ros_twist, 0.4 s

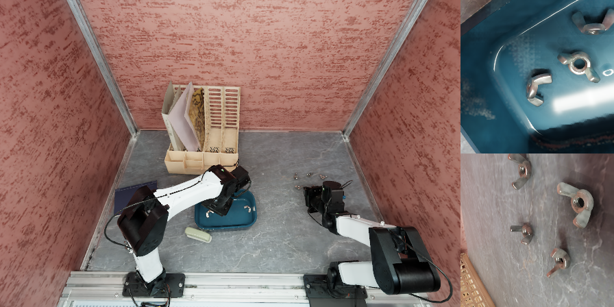R 338 -266 68, 79 15 -59, -58 -11 -81, 13. L 244 113 104, 17 22 -96, -41 -87 -27, 37. Camera -135 51 896, 63 0 -78, 1 -100 0

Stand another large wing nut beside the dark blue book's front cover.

right_twist: {linear: {x: 0.000, y: 0.000, z: 0.000}, angular: {x: 0.00, y: 0.00, z: 0.00}}
right_gripper: {position: 0.014}
left_twist: {linear: {x: -0.005, y: 0.015, z: -0.045}, angular: {x: 0.07, y: -0.03, z: -0.43}}
left_gripper: {position: 0.032}
